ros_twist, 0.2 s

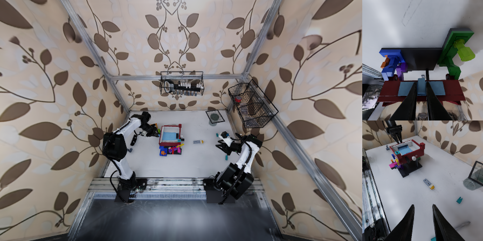R 212 -305 214, 50 66 -56, 80 -61 -1, 34. L 341 151 126, -2 -50 -87, 100 -3 0, 17. Camera -140 -64 896, 64 2 -77, 1 -100 -2

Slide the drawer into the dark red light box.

right_twist: {linear: {x: 0.000, y: 0.000, z: 0.000}, angular: {x: 0.00, y: 0.00, z: 0.00}}
right_gripper: {position: 0.034}
left_twist: {linear: {x: 0.004, y: 0.038, z: -0.010}, angular: {x: 0.13, y: 0.01, z: 0.04}}
left_gripper: {position: 0.038}
